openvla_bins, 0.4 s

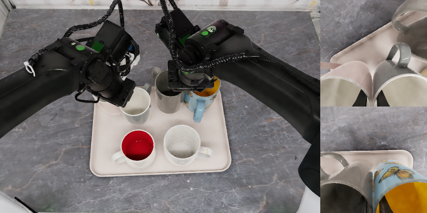R 67 -60 673, -2 15 99, 100 -1 3, 16. L -99 -28 684, 18 22 96, 88 40 -25, 14. Camera 714, -1 -44 -90

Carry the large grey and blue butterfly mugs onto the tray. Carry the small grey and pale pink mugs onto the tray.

128 130 132 128 128 128 0 128 130 132 128 128 128 0
